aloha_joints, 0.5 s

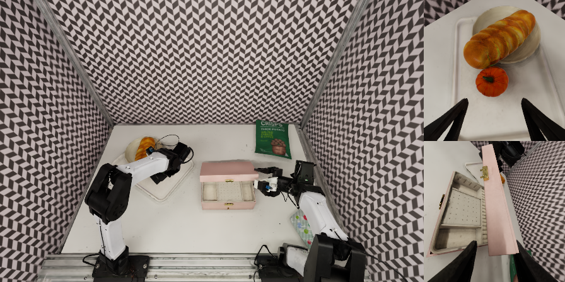R joints -12 69 37 -21 -58 -96, 291 -218 168, 48 76 -43, 74 -9 66, 55. L joints -30 112 77 -48 -39 -77, 383 209 77, 39 50 -77, 77 -64 -2, 87. Camera -104 -41 894, 63 1 -78, 0 -100 -1
[-0.516, 1.946, 1.342, -0.837, -0.683, -1.343, 0.97, -0.204, 1.198, 0.650, -0.366, -1.009, -1.673, 0.61]

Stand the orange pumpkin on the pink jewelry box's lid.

[-0.516, 1.946, 1.342, -0.837, -0.684, -1.343, 0.98, -0.248, 1.083, 0.400, -0.215, -0.998, -1.875, 0.60]
